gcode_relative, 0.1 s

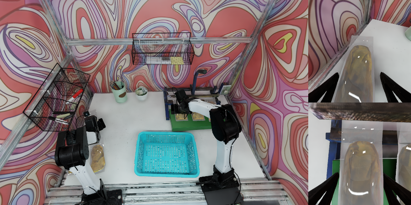R 461 -203 69, 50 -5 -86, -10 -99 0, 92. L 441 399 48, 76 33 -57, 39 -92 0, 92. Camera -142 52 880, 65 -8 -75, -13 -99 -1

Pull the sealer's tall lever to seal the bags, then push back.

T1 G91 G1 X-1.5 Y-0.3 Z11.7 A0.0 B0.0 C0.0 S92.2
